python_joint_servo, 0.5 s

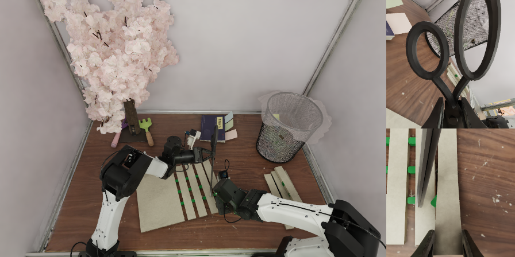R joints 51 76 35 -24 17 32, 214 -114 50, 48 15 -86, 28 -96 -1, 32. L joints -31 125 64 51 47 -53, 392 -71 111, 21 -97 -12, -46 -21 87, 22. Camera -148 24 888, 66 -1 -75, 0 -100 2
right.servo_j([0.884, 1.327, 0.619, -0.411, 0.293, 0.551])
right.gripper.move(0.032)
left.servo_j([-0.548, 2.180, 1.113, 0.888, 0.814, -0.920])
left.gripper.move(0.022)

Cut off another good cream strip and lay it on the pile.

right.servo_j([0.881, 1.325, 0.617, -0.427, 0.295, 0.550])
right.gripper.move(0.000)
left.servo_j([-0.530, 2.188, 1.106, 0.911, 0.870, -0.974])
left.gripper.move(0.000)
